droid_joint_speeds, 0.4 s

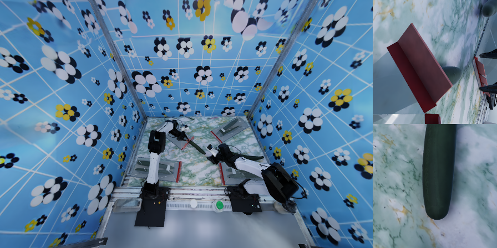R joints 31 74 25 1 -13 -15, 255 -113 56, 46 53 -71, 76 -64 1, 60. L joints -13 137 109 -70 60 22, 390 67 79, -29 -82 -50, -34 -40 85, 1. Camera -135 45 915, 65 3 -76, 1 -100 -4

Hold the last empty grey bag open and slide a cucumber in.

[0.06, 0.64, 0.15, 0.50, 0.04, 0.06, 0.38, 0.00, 0.00, 0.00, 0.00, 0.00, 0.00, 1.00]
